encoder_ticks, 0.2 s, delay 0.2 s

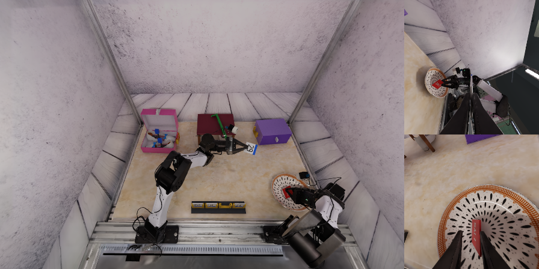R joints -53 57 25 -45 -41 -50, 188 -373 68, 64 24 -73, 10 -97 -23, 29. L joints -36 124 78 68 63 -91, 329 -124 261, -20 -97 16, -31 21 93, 2. Camera -139 71 902, 65 2 -76, 0 -100 -2
1444,2698,2336,1538,1581,1483,29,1634,3457,2941,2820,2769,1015,2

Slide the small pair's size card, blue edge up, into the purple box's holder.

1416,2680,2412,1394,1567,1443,30,1634,3457,2941,2820,2769,1016,0
